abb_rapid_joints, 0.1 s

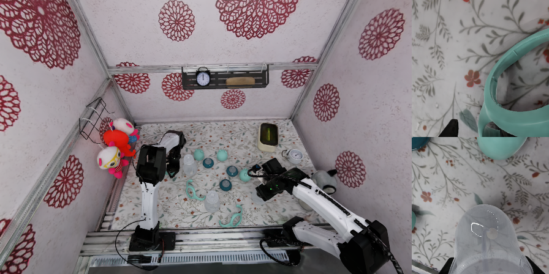R joints 25 61 44 -60 -2 -5, 180 -214 105, 21 12 -97, 51 -86 0, 58. L joints -13 130 99 -83 -8 -112, 328 252 30, -35 23 -91, 93 16 -32, 40. Camera -138 54 895, 64 0 -76, -3 -100 -2
T_ROB_R: MoveAbsJ [24.8,61.2,44.4,-59.8,-2.0,-4.9], vmax, fine, tool0;
T_ROB_R: g_MoveTo 57.6;
T_ROB_L: MoveAbsJ [-13.3,130.5,98.5,-82.6,-8.1,-112.4], vmax, fine, tool0;
T_ROB_L: g_MoveTo 40.4;

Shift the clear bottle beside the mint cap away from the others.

T_ROB_R: MoveAbsJ [25.1,61.0,44.3,-59.6,-1.8,-4.6], vmax, fine, tool0;
T_ROB_R: g_MoveTo 80.7;
T_ROB_L: MoveAbsJ [-12.3,129.6,96.8,-80.7,-7.6,-111.2], vmax, fine, tool0;
T_ROB_L: g_MoveTo 38.7;
